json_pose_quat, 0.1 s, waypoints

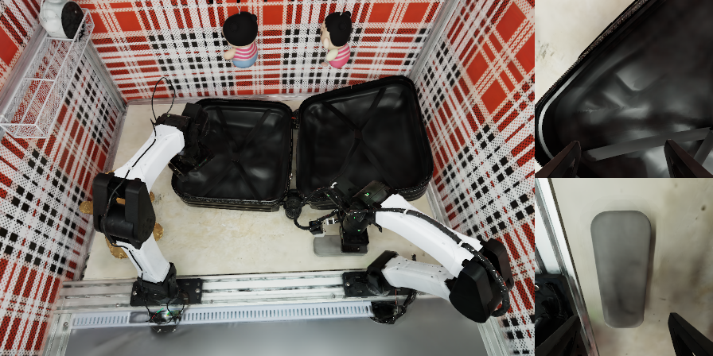R 118 -217 90, -1 -1 -100, 100 -4 -1, 81. L 339 226 132, 13 8 -99, 69 -73 3, 71. Camera -166 17 930, 50 -1 -86, -4 -100 -1
{"right": {"position": [0.118, -0.217, 0.090], "rotation": [0.001, -0.720, -0.694, 0.005], "gripper": 0.081}, "left": {"position": [0.339, 0.226, 0.132], "rotation": [0.012, -0.926, -0.371, -0.076], "gripper": 0.071}}

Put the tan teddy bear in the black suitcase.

{"right": {"position": [0.117, -0.217, 0.090], "rotation": [0.001, -0.722, -0.692, 0.006], "gripper": 0.082}, "left": {"position": [0.359, 0.253, 0.159], "rotation": [0.024, -0.904, -0.399, -0.149], "gripper": 0.072}}
